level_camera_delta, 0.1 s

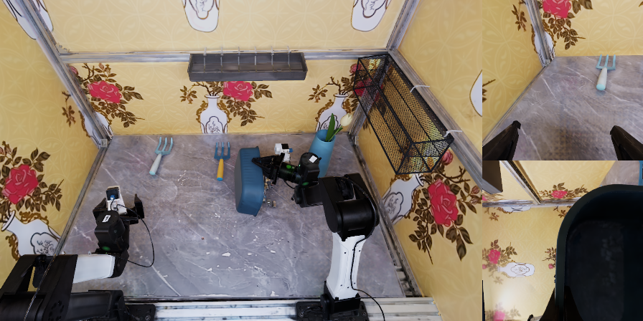R 42 693 570, -92 -3 38, -5 100 -3, 5. L -411 751 456, -31 21 93, 95 16 28, 92. Camera 875, -1 77 64, 100 1 0

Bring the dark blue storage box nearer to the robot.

R470492465504493473495 L500500500
